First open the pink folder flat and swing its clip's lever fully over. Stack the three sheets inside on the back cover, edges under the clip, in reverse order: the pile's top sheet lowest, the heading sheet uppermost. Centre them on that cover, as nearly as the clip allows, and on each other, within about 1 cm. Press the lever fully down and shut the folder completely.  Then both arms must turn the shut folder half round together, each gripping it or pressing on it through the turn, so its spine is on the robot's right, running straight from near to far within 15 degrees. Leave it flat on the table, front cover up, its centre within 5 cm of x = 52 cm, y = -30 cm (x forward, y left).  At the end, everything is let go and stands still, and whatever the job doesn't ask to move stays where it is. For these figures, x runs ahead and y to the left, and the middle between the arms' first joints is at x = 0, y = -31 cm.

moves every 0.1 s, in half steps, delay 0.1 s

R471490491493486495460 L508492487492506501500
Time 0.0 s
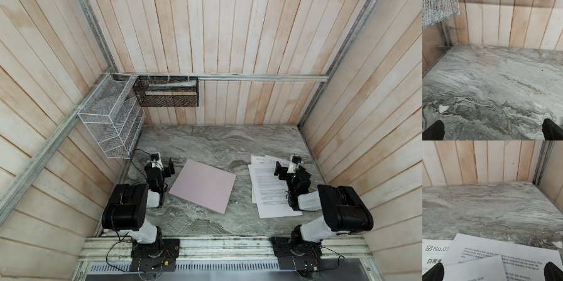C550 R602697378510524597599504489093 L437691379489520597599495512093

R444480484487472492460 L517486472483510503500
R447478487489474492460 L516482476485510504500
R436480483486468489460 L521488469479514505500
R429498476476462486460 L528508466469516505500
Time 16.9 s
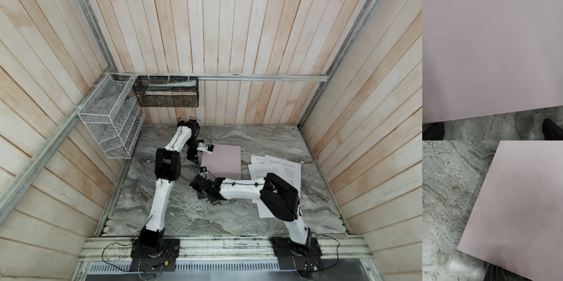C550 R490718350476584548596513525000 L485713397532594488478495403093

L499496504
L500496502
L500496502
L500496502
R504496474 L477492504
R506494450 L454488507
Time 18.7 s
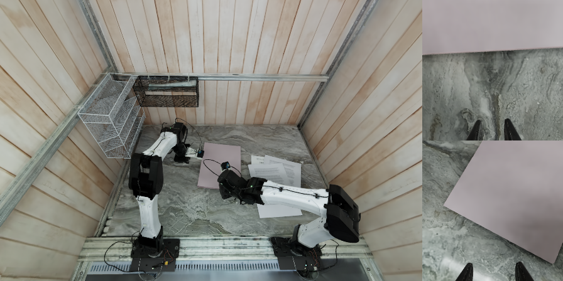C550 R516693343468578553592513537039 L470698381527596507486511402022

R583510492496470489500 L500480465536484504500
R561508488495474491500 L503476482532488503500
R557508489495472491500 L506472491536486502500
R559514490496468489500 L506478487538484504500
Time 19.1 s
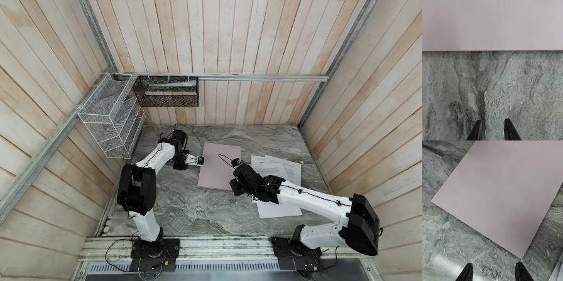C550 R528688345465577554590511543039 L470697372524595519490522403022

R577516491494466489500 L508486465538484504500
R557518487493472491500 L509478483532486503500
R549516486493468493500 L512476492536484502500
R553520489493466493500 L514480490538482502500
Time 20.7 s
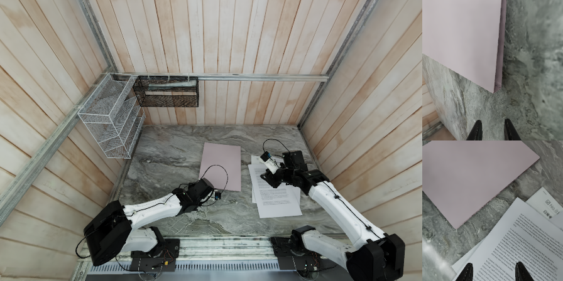C550 R563683352458577548575500566039 L487704340507576565495565424022

R484510489493490507500 L547500496546468493500
R487508492493494505500 L552494505550464490500
R493506495495496503500 L554488507548470490500
R496504497 L562484515549472486500
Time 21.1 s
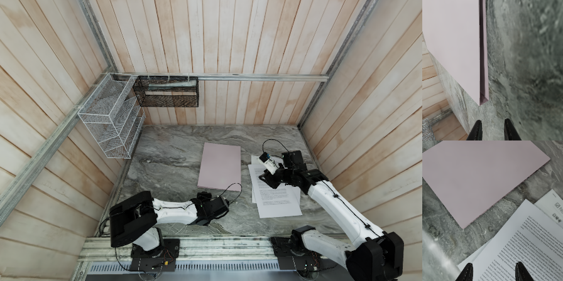C550 R560684351454577544572503569039 L495711335497566575495575434022

L556482519547472486500
L553488521545476487500
L542488513538480490500
L520492515530486493500
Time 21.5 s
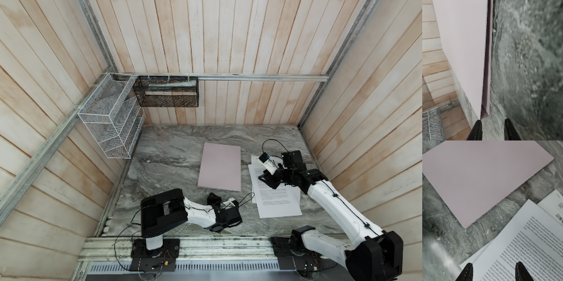C550 R560684351453577543571504570039 L504713336491553584502585447022

L507494519523488494500
L499498520519492495500
L501500518515494494500
L499502516515494496500
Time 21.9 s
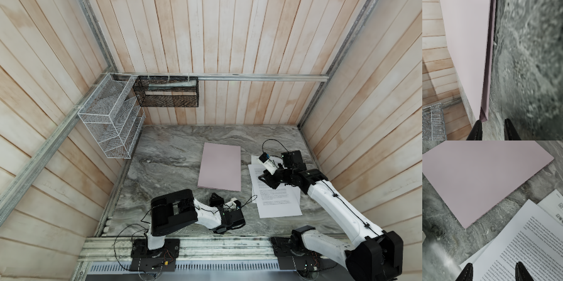C550 R560684351453577543571504570039 L507715337490549587505587452022

L496506513512494498500
L492510511512494500500
L492510511512496500500
L492506511512496500500
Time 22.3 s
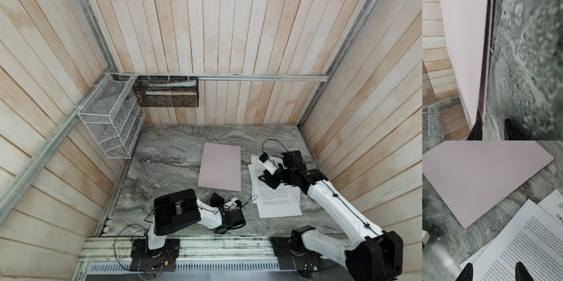C550 R560684351453577543571504570039 L508716338490548587507588453022

L490504509510496502500
L491504507508496503500
L491506507506496503500
L491506507506496503500
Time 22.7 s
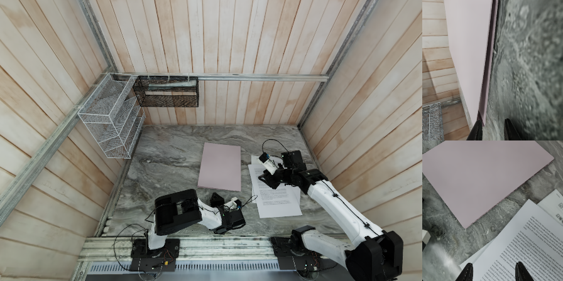C550 R560684351453577543571504570039 L508717338491546588508589455022

L491506507506496503500
L491506505
L491506503
L494504501
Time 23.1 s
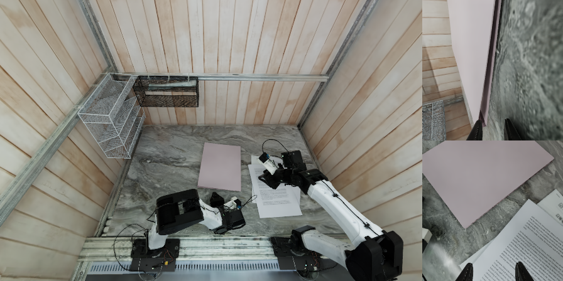C550 R560684351453577543571504570039 L507717339489543590508590458021

L494506499
L494506499
L496504499
L496504499
L496506499
L496506499
L496504499
L496506497
L496506497
L494498511
L490490523
L491492531
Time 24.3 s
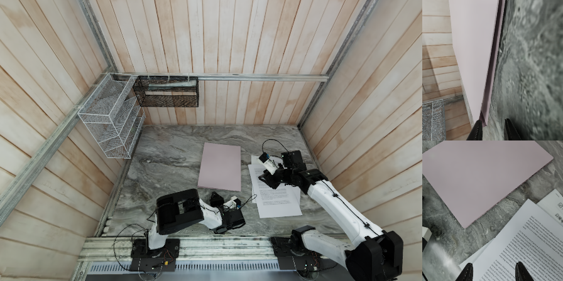C550 R560684351453577544572504570039 L507716340488542590509591458021

L495494532495504503500
L503494529496508501500
L506494527496508501500
L500500500500500500500
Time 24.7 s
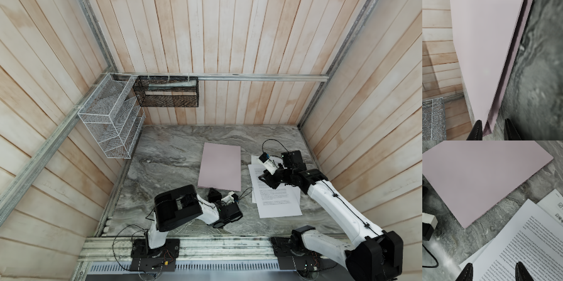C550 R560684351453577544572504570039 L504716345486542590509591459021

L500500500
L503500482
L505500485
L504500487
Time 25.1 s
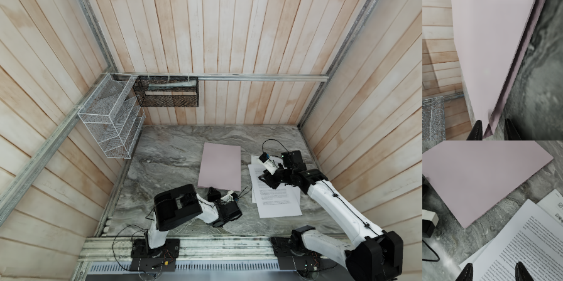C550 R560684351453577544572504570039 L503716346485541590511591460021

L506500489
L508502491
L508502491
L517494485495508503500
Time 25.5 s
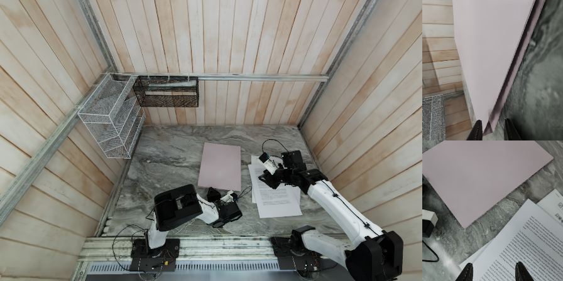C550 R560684351453577544572504570039 L503716346484541590511591461021

L526486480493514505500
L525488484494512501500
L522490490494510499500
L517490495494506497500
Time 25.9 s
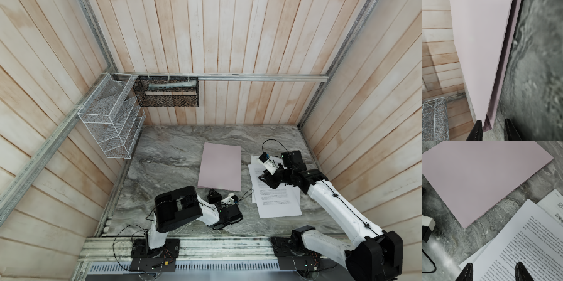C550 R560684351453577544572504570039 L504716344486541590507591459021

L517490497494506497500
L517488497494506497500
L517488497497506495500
L517488497497506495500
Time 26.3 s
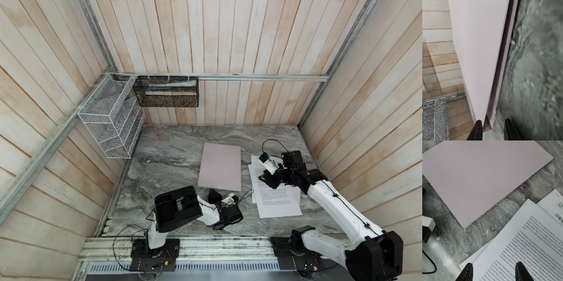C550 R560684351453577544572504570039 L504716343486542589506591458021

L514488498499504496500
L512486500
L510486504501500494500
L510488504503500494500
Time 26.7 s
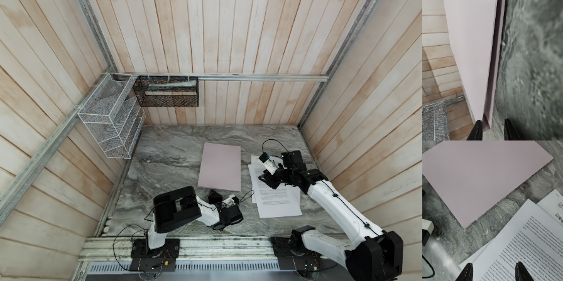C550 R560684351453577544572504570039 L505717342487545588504589455021

L507488505505500495500
L505488505505498495500
L505488505505498495500
L503490505505498495500
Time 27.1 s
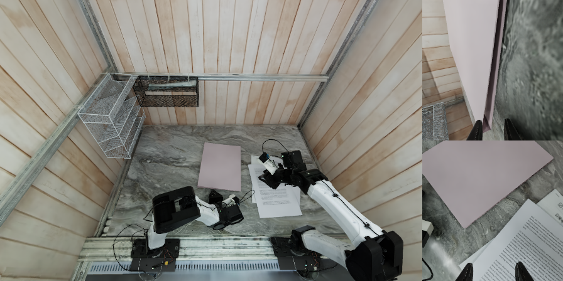C550 R560684351453577544572504570039 L505716342488546588504589455021

L501494504
L499496504
L497496504
L496498501
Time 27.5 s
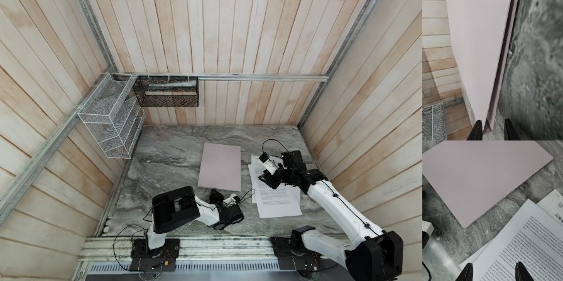C550 R560684351453577544572504570039 L506715342489545589506589455021

L496498501
L496498501
L496500501
hold
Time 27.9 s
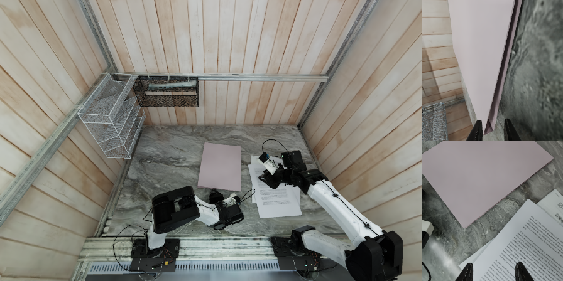C550 R560684351453577544572504570039 L506715343489544589506590456021

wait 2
L497504504
L493508515
L493508519500498500500
L491510515
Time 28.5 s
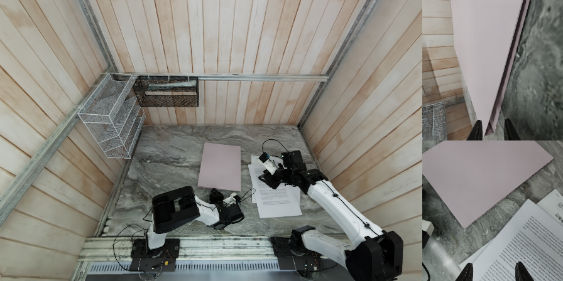C550 R560684351453577544572504570039 L506715344489543589508590457021

L495510507
L496512501497504506500
L496512499497504508500
L494512499497502508500
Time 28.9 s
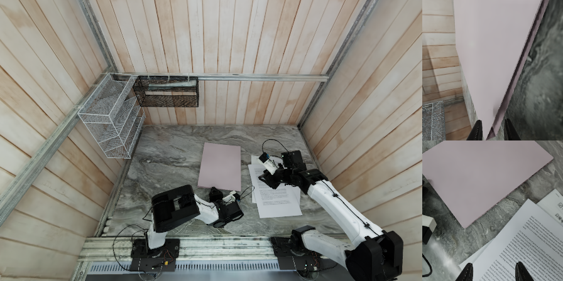C550 R560684351453577544572504570039 L506714345489543590510590458021

L494512499497502508500
L496510499497502506500
L496510499497502506500
L496510499
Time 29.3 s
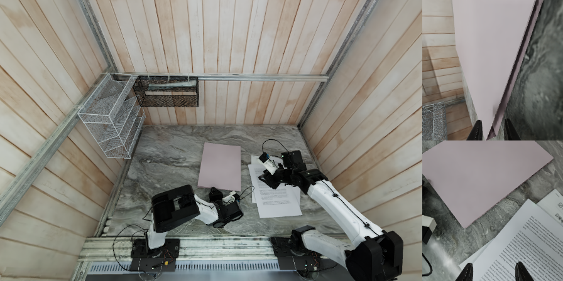C550 R560684351453577544572504570039 L506715345489543590508590458021

L498510500
L498508500
L500508498
L500504498
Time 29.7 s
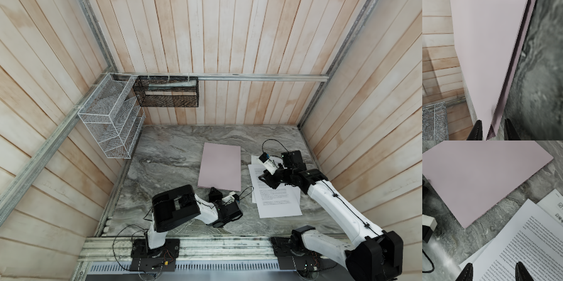C550 R560684351453577544572504570039 L505715345489543590506590458021

hold
hold
hold
L501502506
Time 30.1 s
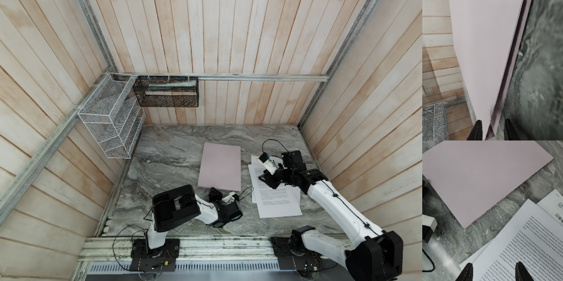C550 R560684351453577544572504570039 L505716345489543589506590457021

L500502514
L497502520
L496502524
L498500522
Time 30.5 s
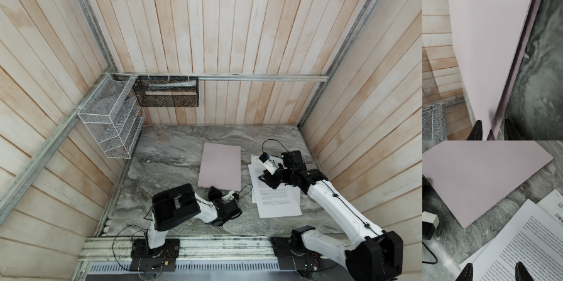C550 R560684351453577544572504570039 L505716347488544589507590457021

L503500521
L503498517
L503498517
L501498518
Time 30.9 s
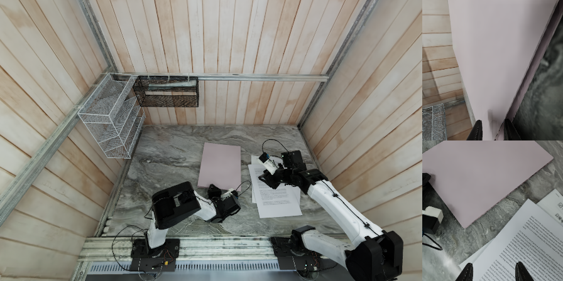C550 R560684351453577544572504570039 L504716350488544589507590457021

L501498518
L502500511
L505500505
L506500503
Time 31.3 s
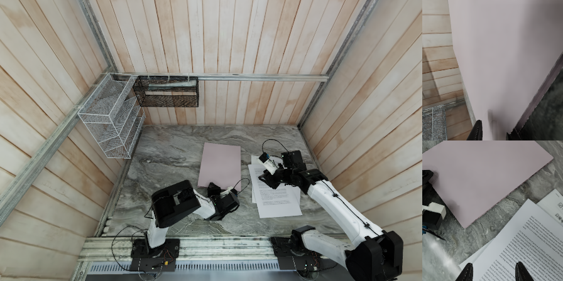C550 R560684351453577544572504570039 L504716352488544589506590457021

L504498503
L504498503
hold
hold
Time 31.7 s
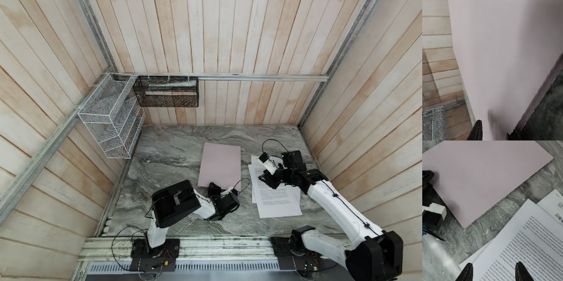C550 R560684351453577544572504570039 L504716352489544589506590457021

hold
L500498500500498498495
L500498500500498498495
L500498500502498498490
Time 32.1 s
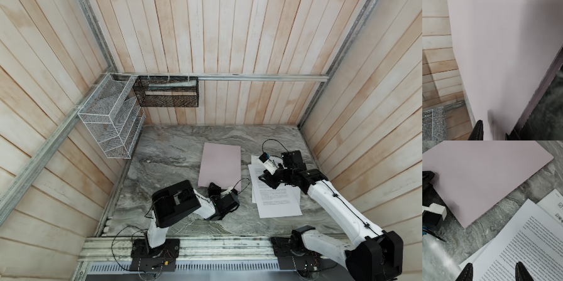C550 R560684351453577544572504570039 L504716352489544589506590456018

L500498500502498498491
L500498500502498498493
L500498500500498498494
L500502498498500500495
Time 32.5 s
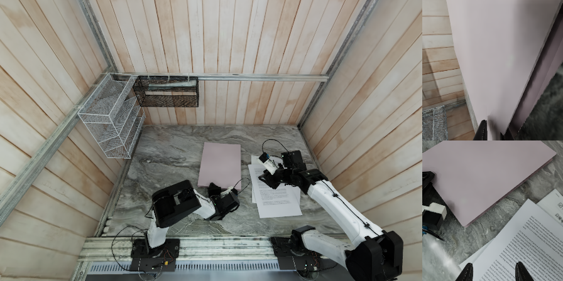C550 R560684351453577544572504570039 L504716353488543590506590458012

L502504498498500500495
L502504498496502499505
L502504498
L505492497506500487500
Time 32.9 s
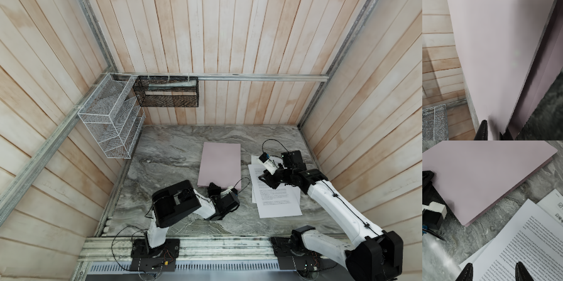C550 R560684351453577544572504570039 L504715353488542590507591459011

L507480495516498474500
L503468496525496460500
L496460499532494453500
L494452501535490449500
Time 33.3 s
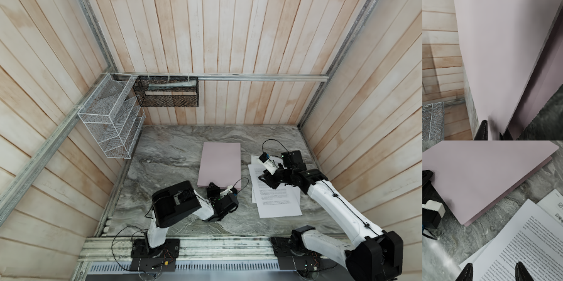C550 R560684351453577544572504570039 L504714353490538592515592464011

L491444503538488445500
L487442504538484443500
L483440505538480443505
L479440505528482440500
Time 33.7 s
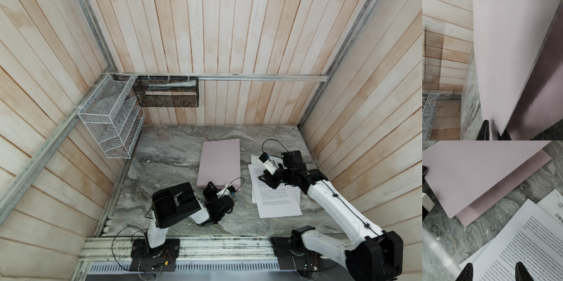C550 R560684351453577544572504570039 L503710353493526596536590478008

L475442502519486436505
L470444499509492435500
L467446501503494432500
L467456501499498435505
